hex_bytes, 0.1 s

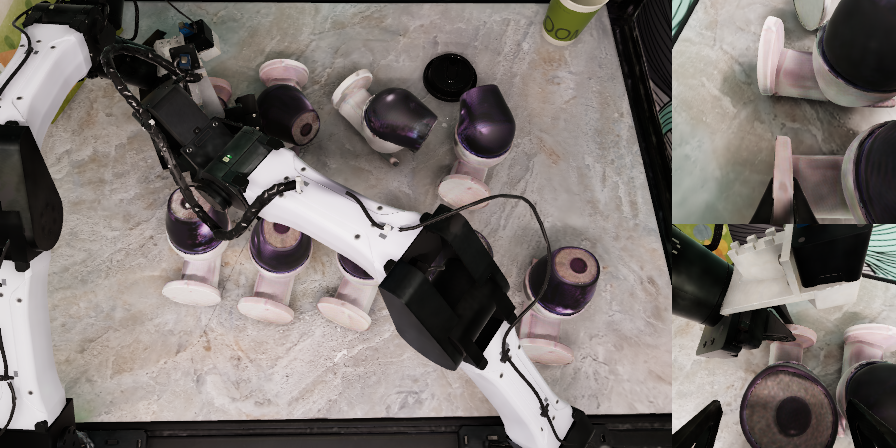R -161 706 431, -23 64 74, 95 -1 31, 93. L -185 765 523, 67 72 19, 20 7 -98, 12. Camera 828, 2 93 37, 100 -2 0

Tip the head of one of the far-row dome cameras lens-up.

83F8477458297958E4000800800800800800800FFF
